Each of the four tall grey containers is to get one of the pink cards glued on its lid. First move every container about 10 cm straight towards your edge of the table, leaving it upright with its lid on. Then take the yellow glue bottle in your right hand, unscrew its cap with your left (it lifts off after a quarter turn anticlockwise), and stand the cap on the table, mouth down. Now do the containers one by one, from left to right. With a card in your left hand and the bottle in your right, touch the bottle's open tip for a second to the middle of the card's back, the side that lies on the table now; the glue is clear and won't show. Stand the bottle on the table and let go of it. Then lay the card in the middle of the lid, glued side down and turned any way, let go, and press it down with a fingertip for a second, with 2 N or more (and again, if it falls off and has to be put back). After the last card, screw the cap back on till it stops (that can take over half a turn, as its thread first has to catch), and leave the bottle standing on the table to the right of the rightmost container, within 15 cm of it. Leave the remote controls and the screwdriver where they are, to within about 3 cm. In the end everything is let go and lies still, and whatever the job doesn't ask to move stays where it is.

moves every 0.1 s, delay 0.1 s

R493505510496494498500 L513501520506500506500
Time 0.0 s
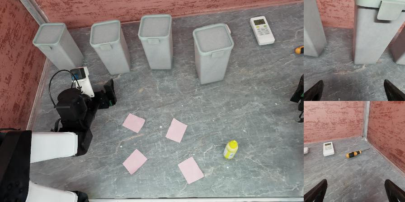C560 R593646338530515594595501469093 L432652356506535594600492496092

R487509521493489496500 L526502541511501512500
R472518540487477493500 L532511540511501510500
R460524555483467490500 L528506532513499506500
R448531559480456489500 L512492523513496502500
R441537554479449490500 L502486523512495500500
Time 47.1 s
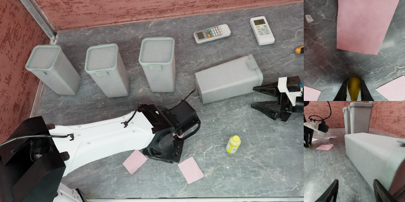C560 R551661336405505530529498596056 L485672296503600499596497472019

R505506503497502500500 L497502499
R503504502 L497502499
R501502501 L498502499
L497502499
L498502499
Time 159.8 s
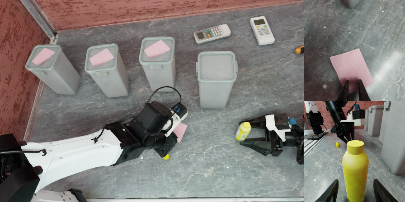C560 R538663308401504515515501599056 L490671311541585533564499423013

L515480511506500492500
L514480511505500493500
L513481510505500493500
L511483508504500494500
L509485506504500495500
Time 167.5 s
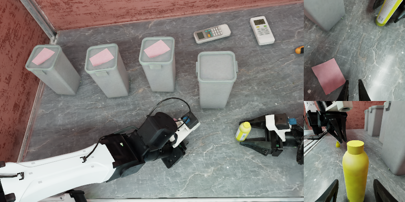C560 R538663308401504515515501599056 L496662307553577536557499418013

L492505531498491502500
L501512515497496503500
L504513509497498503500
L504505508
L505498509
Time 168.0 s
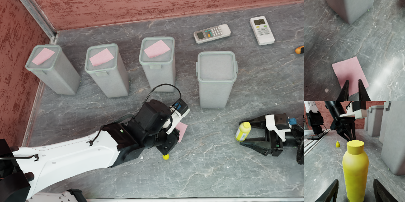C560 R538663308401504515515501599056 L492668312545582535563498422013

L506492510
L507491510502499498500
L507491510502499498500
L506492510502499498500
L504494508
L501499504
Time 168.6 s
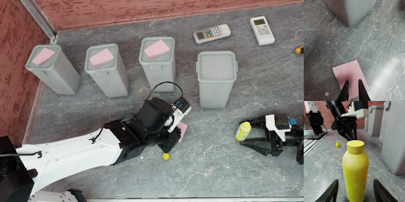C560 R538663308401504515515501599056 L494666314547580537563499423013

hold
hold
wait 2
L501503500499500501500
L501508499498500502500
L501513498497500503500
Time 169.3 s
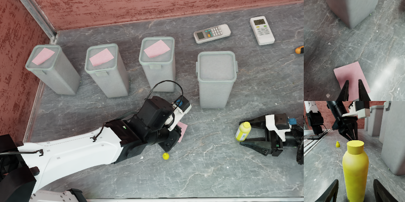C560 R538663308401504515515501599056 L494667315546581536564499423013

L500517496496501504500
L500515496496501503500
L501512497497501503500
L502509498498501502500
L502508498498501502500
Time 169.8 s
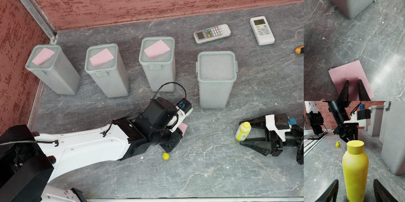C560 R538663308401504515515501599056 L494672315542584533564498423013

L500508496498501502500
L498508494498501502500
L499508489497502502500
L501508485497504502500
L503508479497505502500
L505508475497507502500
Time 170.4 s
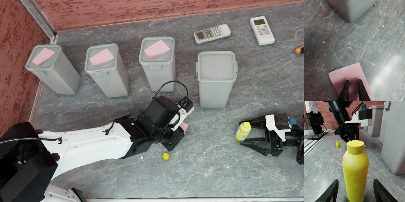C560 R538663308401504515515501599056 L495672315543584534563499423013

L505509471497508503500
L503509471497508503500
L501509471497508503500
L499509470497508503500
L499509469497508503500
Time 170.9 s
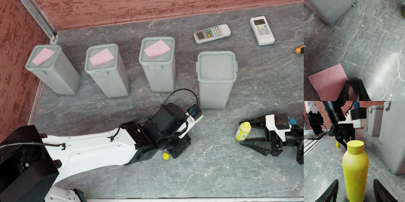C560 R538663308401504515515501599056 L500672309546584530556499417013

L498509467496508503500
L499508469497508503500
L498507470497508503500
L498507470497508503500
L497508470497508503500
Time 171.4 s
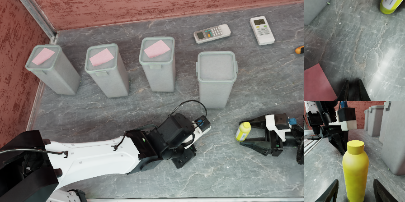C560 R538663308401504515515501599056 L504672301548584526548500412013

L497508470497508503500
L496508470497508503500
L496508470496508503500
L496508470496508504500
L496508470496508504500
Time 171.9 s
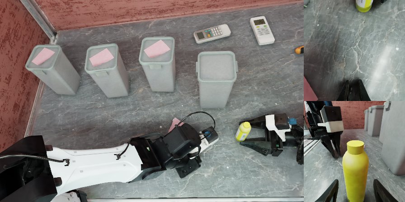C560 R538663308401504515515501599056 L507672294550584522540500408013

L496508470497508504500
L495508472497507504500
L495508474497507504500
L492508480497505504500
L490508485497503504500
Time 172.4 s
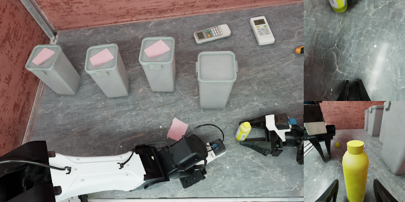C560 R538663308401504515515501599056 L510672287552584518533500406013

L489508488497502504500
L489508489497502504500
L489501489498502502500
L489494489498502499500
L490483490500501495500
L493473493501501492500
L495473494502501491500
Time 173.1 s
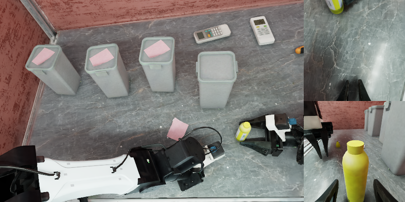C560 R538663308401504515515501599056 L509667285556581518532500405013

L495478494501501493500
L493491493500501497500
L494499494
L493504494
L493505494
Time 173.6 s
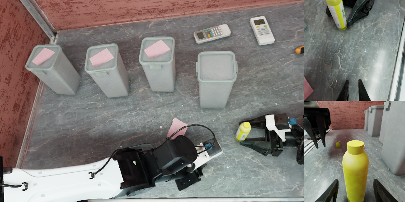C560 R538663308401504515515501599056 L509660286562576521532500405013

L494505494
L494505494
L496503494
L498501496
L500500498
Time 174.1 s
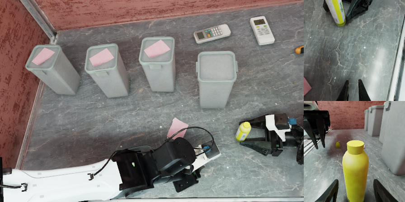C560 R538663308401504515515501599056 L508662284561577519531500405013

hold
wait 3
L495499519500494499500
L490497538500487499500
L482495556500481499500
L478493565501478498500
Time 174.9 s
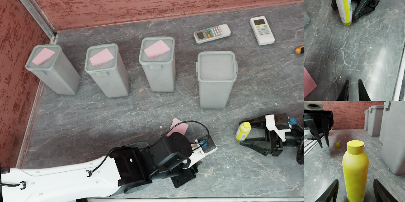C560 R538663308401504515515501599056 L504662292559577525540499409013

L475492566502478498500
L474490566502478498500
L485498548500485500500
L494507531499491502500
L502514514497497504500
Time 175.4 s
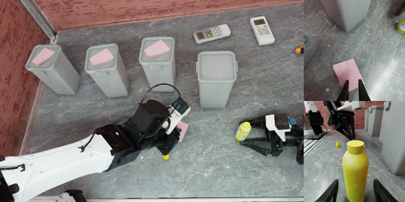C560 R538663308401504515515501599056 L494662313549578538563498422013

L504515509497499504500
L506505510
L506498510
L506494510
L506494509
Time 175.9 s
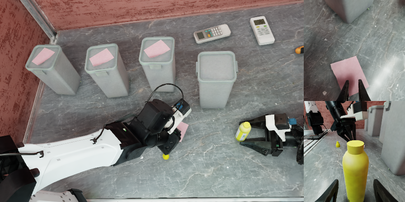C560 R538663308401504515515501599056 L493667313546582535563498422013

L506494509
L505494509
L504496508
L501499505
L500501502
hold
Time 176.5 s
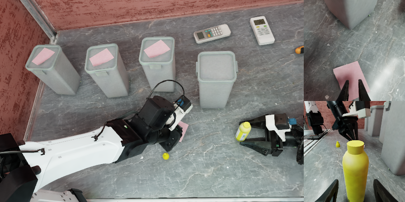C560 R538663308401504515515501599056 L495666315546581536563498423013

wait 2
L501503500500500501500
L501508499499500502500
L501512499498500503500
L501514498497500503500
L502513499498500503500
L502511499498500502500
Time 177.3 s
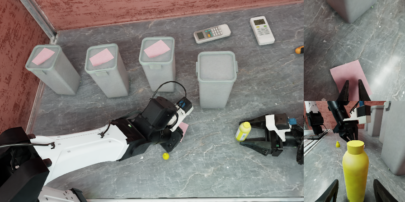C560 R538663308401504515515501599056 L494671315543584533563498423013

L502508499499501502500
L502507499499501502500
L500508497
L499507496
L499507491498502502500
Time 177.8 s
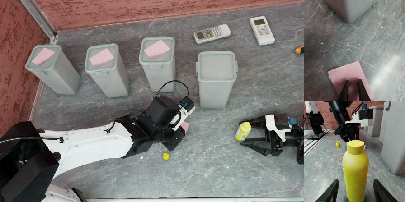C560 R538663308401504515515501599056 L496672316543584533563498423013

L501507486498503502500
L503508481498505503500
L505508476498507503500
L505508473498508503500
L502509473498507503500
L501509473498507503500
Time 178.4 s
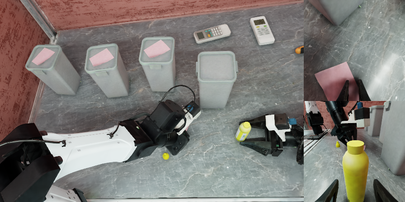C560 R538663308401504515515501599056 L500672311545584531558498419013

L500509472497507503500
L499509470497508503500
L498509470497508503500
L498507471498508503500
L498507471498508503500
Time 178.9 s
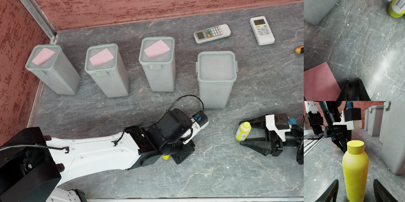C560 R538663308401504515515501599056 L503672304548584527551498414013

L498507470498508503500
L497507471498508504500
L497507471498508504500
L496507472498507504500
L496507472498507504500
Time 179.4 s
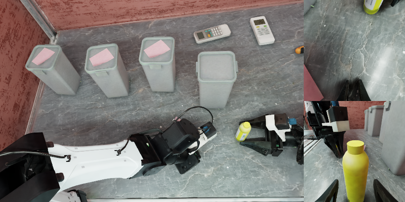C560 R538663308401504515515501599056 L507672296550584522543499410013

L496507472498507504500
L495508473498507504500
L495508473498507504500
L495508475498506504500
L494508477498506504500
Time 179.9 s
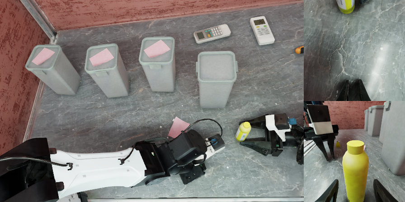C560 R538663308401504515515501599056 L510672289551584518535499406013

L492508482498504504500
L490508488498502504500
L489508490498501504500
L489508491498501504500
L489501491499501501500
L489494491500501499500
L490483492501501496500
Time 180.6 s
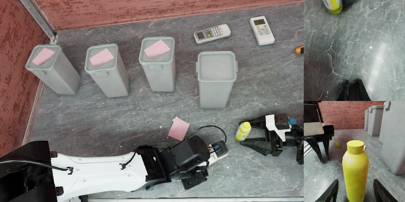C560 R538663308401504515515501599056 L510672286552584516532499405013

L494472495502501492500
L496471496503501491500
L494476495502501492500
L493490495501501497500
L494498495
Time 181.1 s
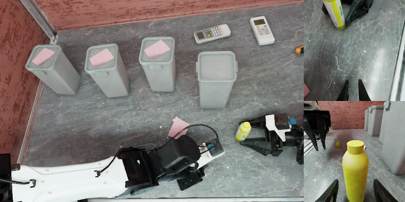C560 R538663308401504515515501599056 L510661285562576519531499405013

L494503495
L494504496
L495503497
L495503496
L496502497
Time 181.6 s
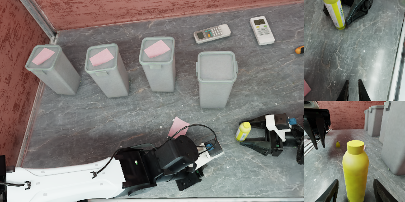C560 R538663308401504515515501599056 L509661285561577519531499405013

L497501497
hold
hold
hold
hold
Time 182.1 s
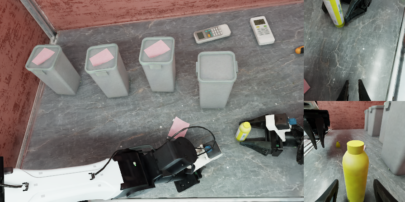C560 R538663308401504515515501599056 L508661284561577519531499405013

hold
L495499519500494499500
L490498538500487499500
L482496557500481499500
L479494566501478498500
L476492567501478498500
L475490567502478498500
L485498549500484500500
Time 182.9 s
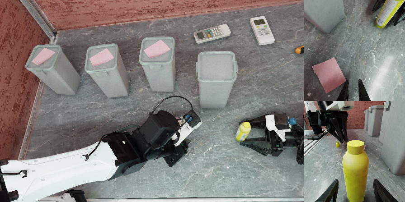C560 R538663308401504515515501599056 L498661308553577536557499418013

L494508531498491503500
L501516515497496504500
L502516510496498504500
L503508509498498502500
L504500510
